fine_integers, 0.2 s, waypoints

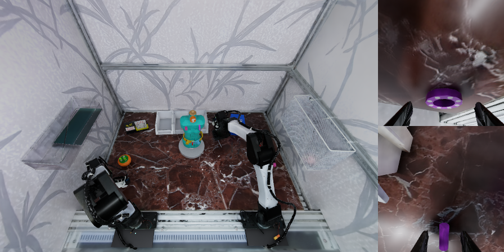R 489 -146 21, 29 9 -95, 32 -95 0, 35. L 116 489 25, -17 30 -94, -87 -50 -1, 66. Camera -120 57 887, 63 -1 -77, 0 -100 1
48931,-14634,2099,-30192,-4916,-4754,3506,11570,48865,2460,-25352,14596,4470,6629

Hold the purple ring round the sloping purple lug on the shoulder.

48919,-14634,1282,-30234,-4775,-4756,3472,11535,48947,1675,-25470,14605,4416,6642
